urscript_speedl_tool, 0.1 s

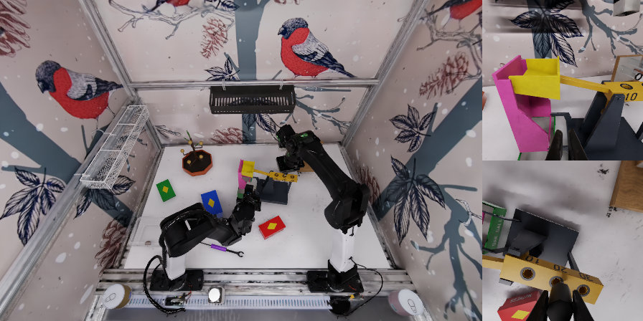R 184 698 515, 0 97 23, 98 -5 20, 21. L 32 745 454, 20 5 98, 98 -1 -20, 5. Camera 899, -2 77 64, 100 2 0

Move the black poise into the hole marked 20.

speedl(in_tool([-0.003, -0.006, -0.006, 0.00, 0.00, 0.00]), a=5) # right
rq_move(227) # right
speedl(in_tool([0.000, 0.000, 0.000, -0.04, -0.03, -0.01]), a=5) # left
rq_move(242) # left
